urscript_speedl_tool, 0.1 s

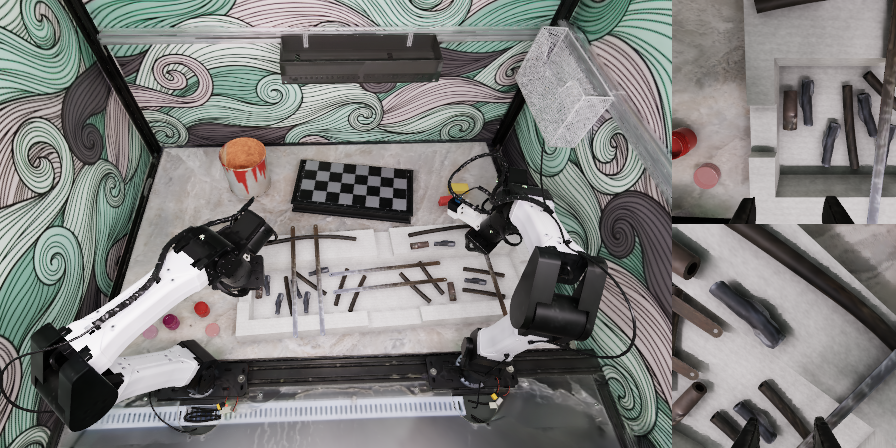R 354 810 480, -10 98 19, 72 -6 69, 28. L -191 762 356, -2 96 28, 100 0 8, 36. Camera 918, 1 83 55, 100 -1 0

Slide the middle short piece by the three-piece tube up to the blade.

speedl(in_tool([0.057, 0.002, 0.013, 0.06, -0.05, -0.71]), a=5) # right
rq_move(179) # right
speedl(in_tool([0.000, 0.000, 0.000, 0.00, 0.00, 0.00]), a=5) # left
rq_move(157) # left
